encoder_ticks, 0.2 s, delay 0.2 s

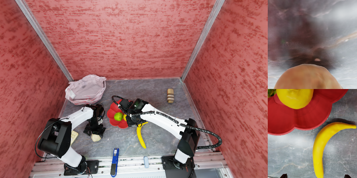R joints 52 101 92 -76 6 38, 219 -44 162, 13 -1 -99, 24 -97 4, 59. L joints -18 98 56 -69 2 -5, 183 240 42, -35 7 -93, -21 -98 0, 88. Camera -62 -17 865, 62 -3 -78, -5 -100 0
2642,3198,3096,1179,2112,2482,59,1847,3157,2689,1261,2073,1988,88

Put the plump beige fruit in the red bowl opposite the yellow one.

2714,3046,2959,1182,2131,2639,56,1841,3156,2676,1278,2072,1981,49
